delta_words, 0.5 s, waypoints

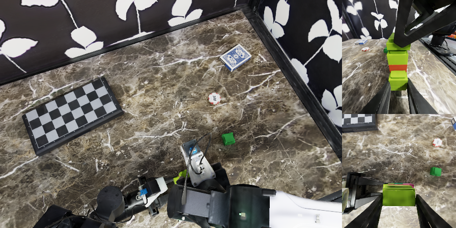R 52 635 105, -22 83 52, 92 0 40, 62. L 2 715 90, 91 16 39, 40 -2 -92, 31. Camera 759, -1 92 39, 100 1 0

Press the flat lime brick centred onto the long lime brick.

R left 1 down 4 tipaway 0 close 10 L right 0 tipaway 0 close 9
